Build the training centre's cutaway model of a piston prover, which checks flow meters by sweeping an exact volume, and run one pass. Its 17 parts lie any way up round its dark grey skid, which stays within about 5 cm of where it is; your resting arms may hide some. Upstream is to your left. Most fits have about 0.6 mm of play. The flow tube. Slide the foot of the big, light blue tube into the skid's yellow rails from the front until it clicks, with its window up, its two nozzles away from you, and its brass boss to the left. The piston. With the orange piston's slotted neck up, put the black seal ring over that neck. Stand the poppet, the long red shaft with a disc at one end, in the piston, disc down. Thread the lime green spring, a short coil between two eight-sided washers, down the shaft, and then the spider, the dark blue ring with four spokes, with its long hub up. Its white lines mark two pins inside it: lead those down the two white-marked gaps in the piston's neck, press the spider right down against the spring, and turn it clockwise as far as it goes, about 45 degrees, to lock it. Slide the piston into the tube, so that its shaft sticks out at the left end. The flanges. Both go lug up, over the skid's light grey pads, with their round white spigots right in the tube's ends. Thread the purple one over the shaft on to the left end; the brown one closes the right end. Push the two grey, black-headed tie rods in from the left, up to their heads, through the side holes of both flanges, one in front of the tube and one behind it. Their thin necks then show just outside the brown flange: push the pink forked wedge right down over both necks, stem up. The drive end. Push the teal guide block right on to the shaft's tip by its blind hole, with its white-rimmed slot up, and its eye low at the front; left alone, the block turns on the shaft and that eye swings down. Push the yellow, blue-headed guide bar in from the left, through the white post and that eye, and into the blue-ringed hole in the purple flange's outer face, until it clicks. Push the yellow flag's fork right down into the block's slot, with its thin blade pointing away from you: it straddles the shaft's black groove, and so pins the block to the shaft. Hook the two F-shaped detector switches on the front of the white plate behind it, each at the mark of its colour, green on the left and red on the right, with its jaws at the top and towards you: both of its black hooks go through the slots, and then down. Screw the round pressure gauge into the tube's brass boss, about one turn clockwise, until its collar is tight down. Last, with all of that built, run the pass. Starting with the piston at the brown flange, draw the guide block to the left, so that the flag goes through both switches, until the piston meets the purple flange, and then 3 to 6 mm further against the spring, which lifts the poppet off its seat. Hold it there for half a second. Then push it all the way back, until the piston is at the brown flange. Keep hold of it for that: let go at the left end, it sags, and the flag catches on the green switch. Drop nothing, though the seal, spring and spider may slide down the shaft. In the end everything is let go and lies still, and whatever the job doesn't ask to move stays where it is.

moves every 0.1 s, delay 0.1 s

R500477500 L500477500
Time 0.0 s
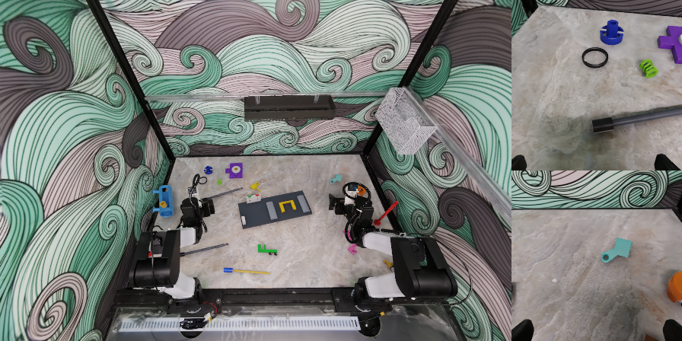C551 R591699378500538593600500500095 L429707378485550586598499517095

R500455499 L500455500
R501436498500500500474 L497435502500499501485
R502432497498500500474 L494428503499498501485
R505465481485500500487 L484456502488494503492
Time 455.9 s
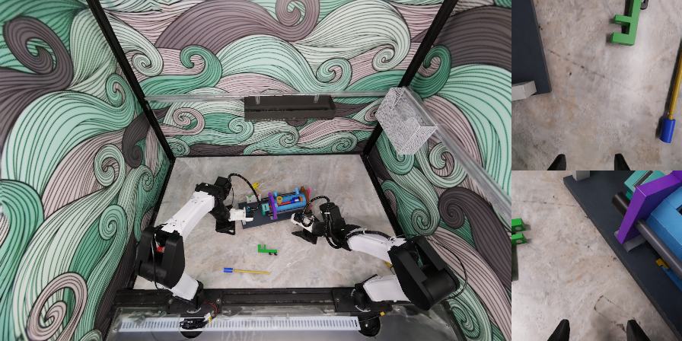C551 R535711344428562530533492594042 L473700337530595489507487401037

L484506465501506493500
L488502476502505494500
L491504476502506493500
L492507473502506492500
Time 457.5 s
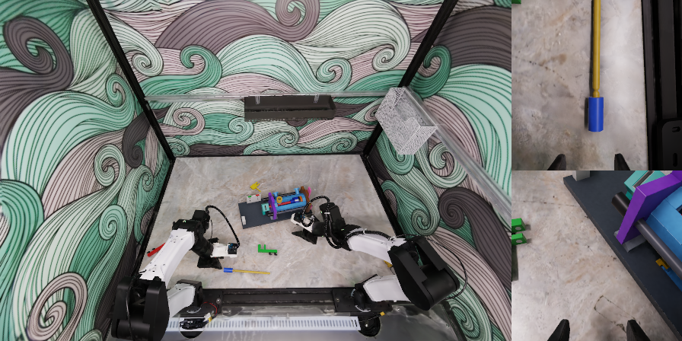C551 R535711344428562530533492594042 L462710308541590484495485401037

L502500495501502496500
L502499498501502497500
L502498500501501497500
L502498500501501497500
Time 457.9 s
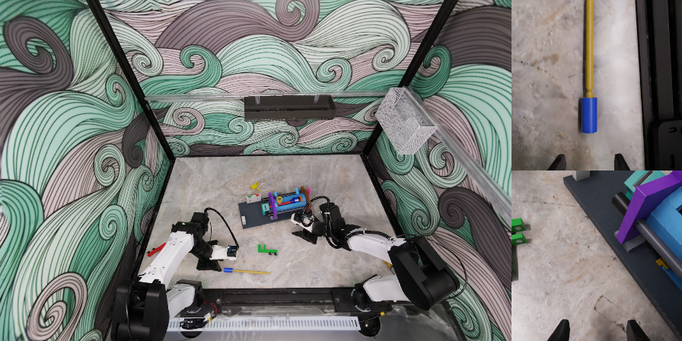C551 R535711344428562530533492594042 L461711307541590484494485401037

L502498500
L502498500
L501498500
L501499499
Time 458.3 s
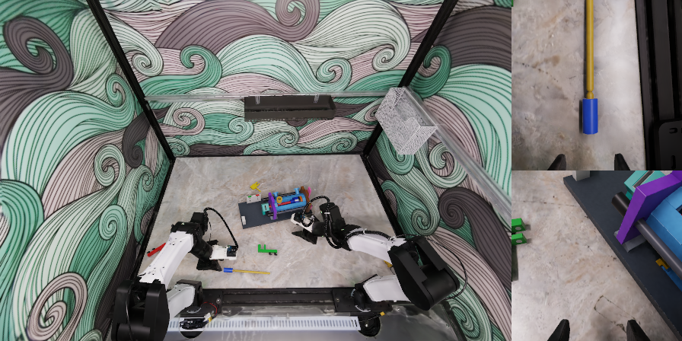C551 R535711344428562530533492594042 L462711307543589484493486401037

hold
hold
hold
hold
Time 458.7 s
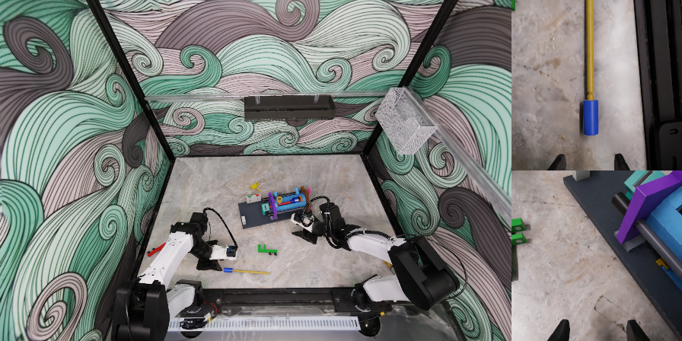C551 R535711344428562530533492594042 L462711307544589485492487401037

hold
L504511498
L507519497
L509522499
L509520504
L509517508503498500500
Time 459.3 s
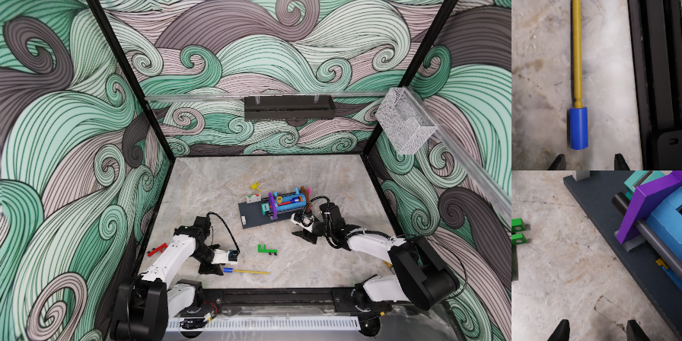C551 R535711344428562530533492594042 L463716304543588482491484402037

L508515508503498500500
L507511508503498500500
L507509507502498500500
L507509506
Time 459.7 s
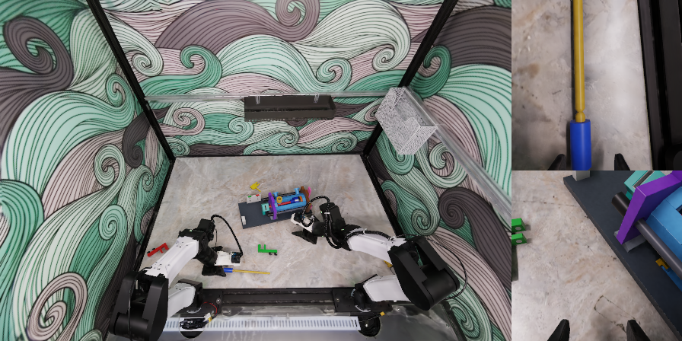C551 R535711344428562530533492594042 L465720304543589483491485401037

L506510505
L506510504
L505508505
L505505505
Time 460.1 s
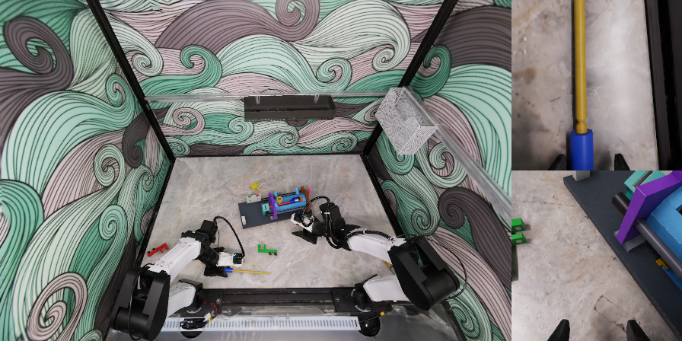C551 R535711344428562530533492594042 L466723304543589483491485402037

L503502506
L503501505
L502501504
L502501503
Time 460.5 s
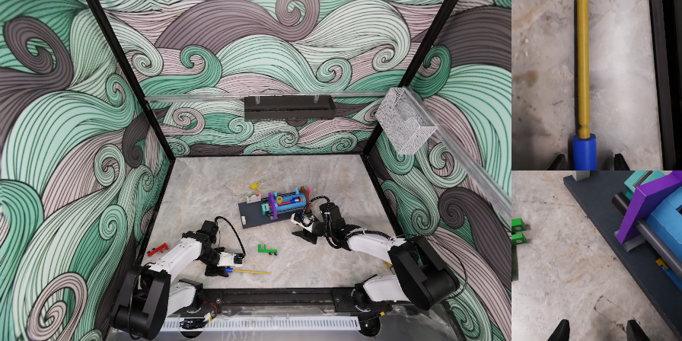C551 R535711344428562530533492594042 L467723305543589484492486401037

L501501503
L501501502
L500501502
L499501502
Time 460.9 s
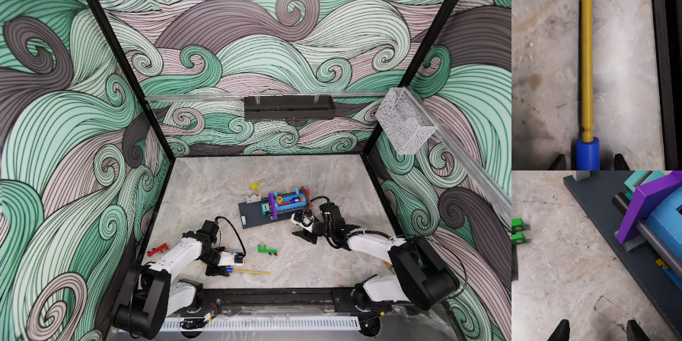C551 R535711344428562530533492594042 L468723305544588484493486401037

L499501501
L498501501
L498501501501500501464
L498501501501500501464
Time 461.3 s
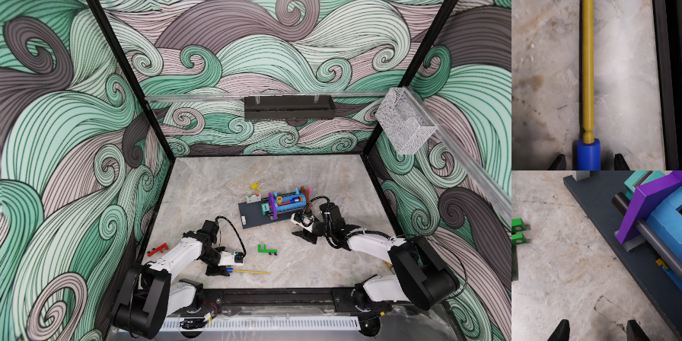C551 R535711344428562530533492594042 L468723305544588484493486401026

L498501500501500501485
L498501500501500501485
L498501500501500501485
L498501500
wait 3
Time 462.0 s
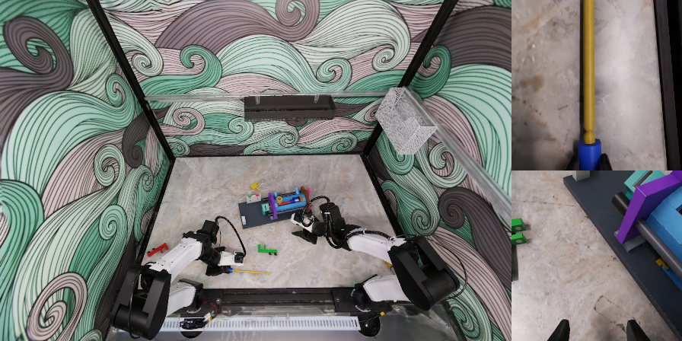C551 R535711344428562530533492594042 L468723305545588485493487401016

hold
hold
hold
R490483508497506498460 L499486500
R480465516494513496460 L499472500
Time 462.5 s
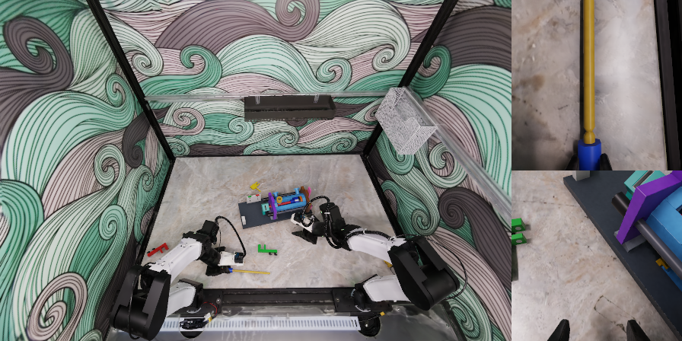C551 R535711344428562531533492594031 L468723305544588485493487401016

R469453522492519495480 L496453505499499500490
R467453520489524494500 L496441510497497498490
R471467515485528492500 L492436513495496498490
R473480512482530490500 L488437512493496497490
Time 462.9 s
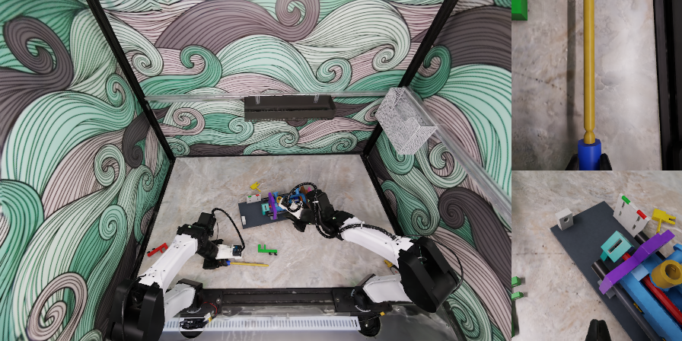C551 R522693352433563538544493590000 L466711311543590491495492400016

R479495509482529489500 L485445509492497497490
R485502508484527489500 L484454507492498496490
R491504506486525490500 L486460505493499496490
R492506507488524490500 L484466510494498496490
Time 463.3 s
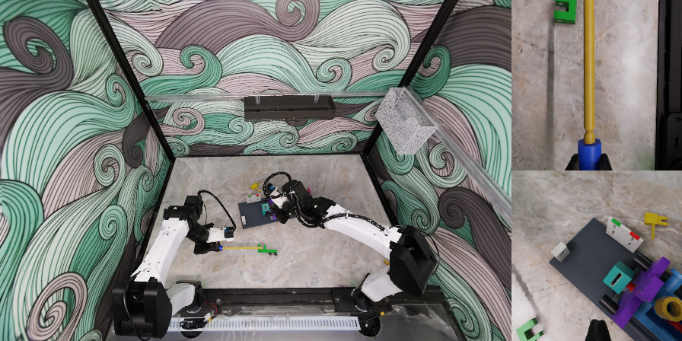C551 R510686356446573542562500579000 L460695319543590492503490401016

R491506507489523491500 L482470516495497495490
R491508507490521492500 L480474518495497495490
R495514507490521492500 L479486521496497495490
R499519507491521492500 L479495522497497495490
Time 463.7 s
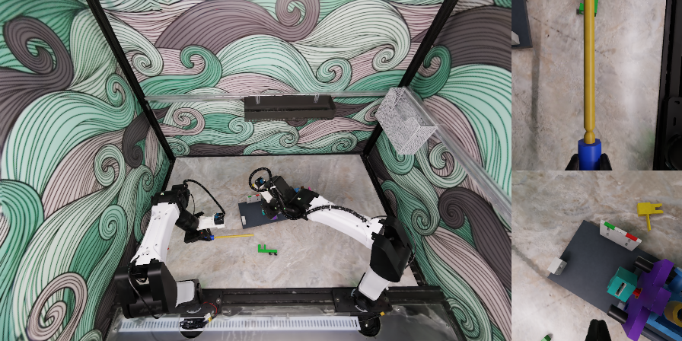C551 R503686359459580543575503566000 L452688326544590492509487401016

R500521507491520492500 L480502523497497495490
R505525508492519492500 L482510524498497495490
R509526510493518492500 L484517525500497495490
R512528510494517493500 L485521526502497495490
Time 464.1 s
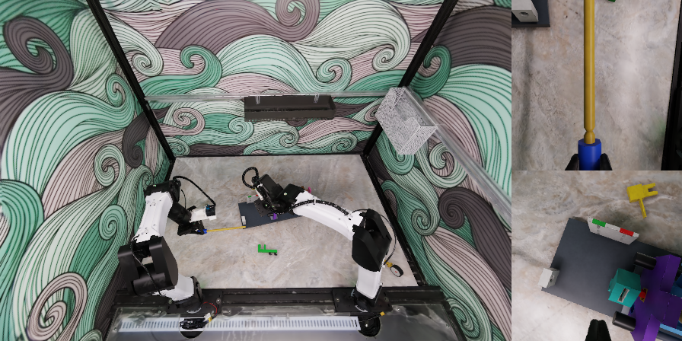C551 R501692362471586542585504552000 L444691333545589490513482403016

R513525508495515494500 L486526527503496495490
R513523507497512495500 L488531527503496496490
R513518507498510496500 L491531524502497496490
R511512506499507496500 L495529520502497496490
